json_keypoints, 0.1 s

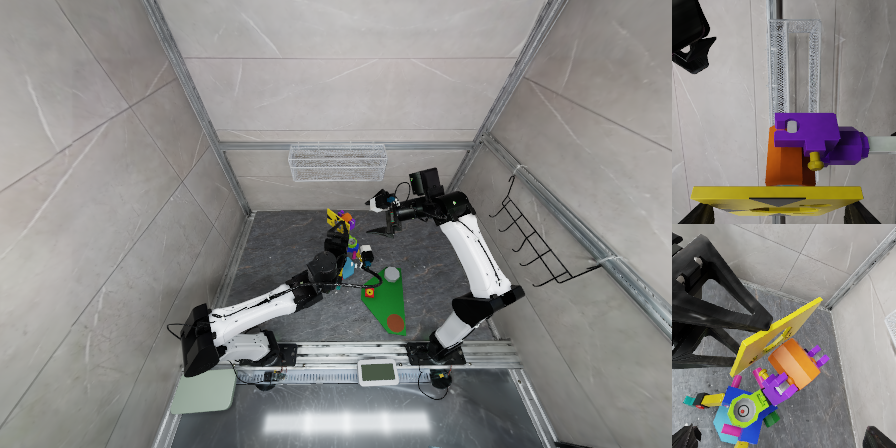R 315 -48 426, 19 86 -48, 92 1 39, 94. L 297 42 378, 97 -26 1, 2 3 -100, 71. Camera -122 65 910, 65 -1 -76, -1 -100 0
{"right": {"points": [291.6, -151.4, 483.5, 262.0, -49.3, 403.8, 367.0, -47.7, 448.6]}, "left": {"points": [180.6, 72.6, 376.3, 297.6, 43.2, 332.5, 295.6, 40.7, 423.4]}}

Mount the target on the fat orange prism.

{"right": {"points": [291.6, -151.4, 483.5, 261.5, -49.3, 403.6, 367.5, -47.7, 448.8]}, "left": {"points": [186.1, 67.3, 376.9, 302.8, 37.3, 354.0, 301.6, 36.2, 403.8]}}
